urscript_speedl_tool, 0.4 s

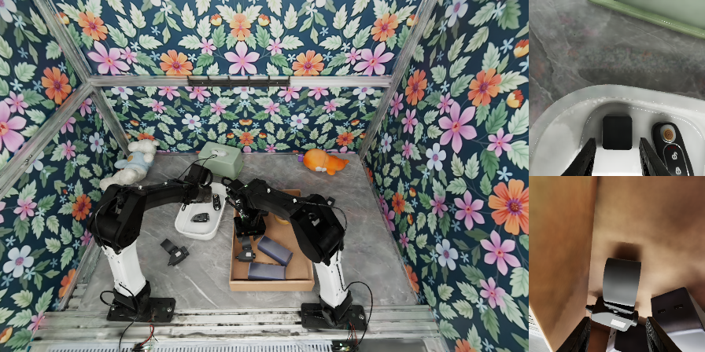R -55 818 385, -15 97 -20, 95 19 24, 51. L -250 846 593, -1 85 52, 100 0 3, 42. Camera 882, 1 77 64, 100 -1 0

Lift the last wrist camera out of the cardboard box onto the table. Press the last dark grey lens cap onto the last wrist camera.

speedl(in_tool([-0.001, 0.000, 0.001, -0.01, 0.00, 0.00]), a=5) # right
rq_move(115) # right
speedl(in_tool([0.001, 0.000, -0.001, 0.00, 0.00, 0.00]), a=5) # left
rq_move(144) # left
